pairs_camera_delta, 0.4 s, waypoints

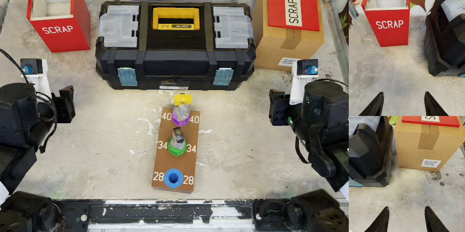R 262 -52 634, -1 -53 85, 100 -2 -1, 45. L -277 -61 630, -1 -59 81, 100 0 1, 55. Camera 721, 2 -35 -94

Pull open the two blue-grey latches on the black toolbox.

R: position x=-100 y=-8 z=-10 rotation rx=-30.8 ry=-1.0 rz=-5.5 grip=-43 | L: position x=+93 y=+0 z=-18 rotation rx=-28.8 ry=-0.9 rz=+3.9 grip=-39
